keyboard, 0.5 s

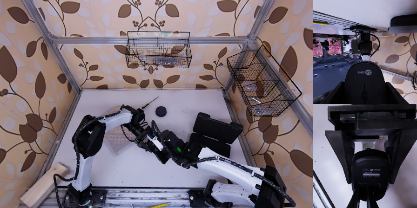R -3 736 313, -50 77 40, 64 2 77, 8. L -19 749 340, 75 27 -60, 63 -1 78, 58. Camera 893, -1 77 63, 100 1 0

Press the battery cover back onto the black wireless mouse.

R> d25 r19 s24 i1 e1 j1 z18 L> a5 r1 w4 i3 l2 x41
